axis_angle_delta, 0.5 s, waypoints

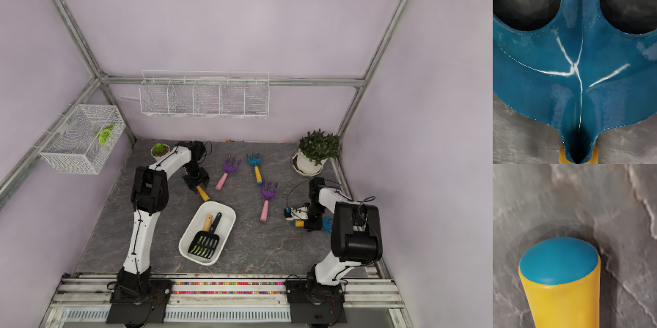R 254 -330 18, -2 -1 -100, 99 -12 -2, 55. L 424 158 26, -13 -11 -98, 60 -80 1, 51. Camera -120 -46 889, 63 -2 -78, 0 -100 2

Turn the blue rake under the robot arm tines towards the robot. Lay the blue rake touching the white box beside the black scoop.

right position: 0.4 -0.1 0.0; rotation: 0.14 -0.98 -0.15 1.0; gripper: 5.6
left position: -0.5 -0.3 -0.8; rotation: 0.50 0.79 -0.35 0.9; gripper: 5.2
